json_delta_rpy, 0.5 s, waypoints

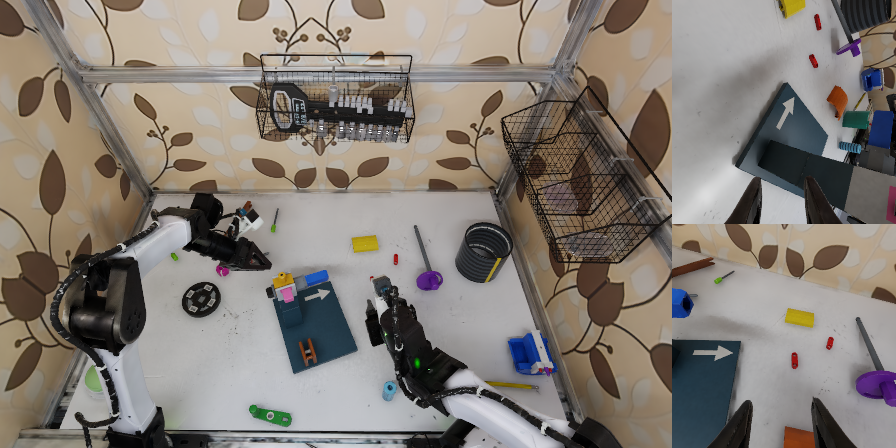R 280 -155 142, 88 23 -42, 30 -95 11, 41. L 384 122 124, -1 -76 -64, -38 -60 71, 28. Camera -112 -78 901, 63 3 -78, 2 -100 -2

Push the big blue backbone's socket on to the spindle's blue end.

{"right": {"position": {"x": -10.6, "y": -78.3, "z": -26.1}, "rotation": {"roll": -5.3, "pitch": 12.9, "yaw": -1.8}, "grip": 0.46}, "left": {"position": {"x": 20.4, "y": -7.5, "z": -0.1}, "rotation": {"roll": -6.1, "pitch": 1.3, "yaw": 1.5}}}
